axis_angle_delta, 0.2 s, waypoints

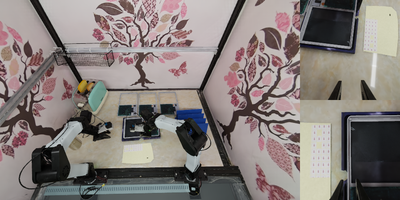R 247 4 61, -4 49 -87, 100 6 -1, 19. L 225 219 112, 9 -60 -80, -98 -18 2, 29. Camera -127 -62 892, 64 0 -77, -2 -100 -1

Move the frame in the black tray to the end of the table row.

right position: 0.0 0.0 -0.3; rotation: 0.51 -0.53 -0.68 0.2; gripper: 1.8
left position: 0.1 0.0 0.0; rotation: 0.31 -0.45 0.84 0.2; gripper: 2.8
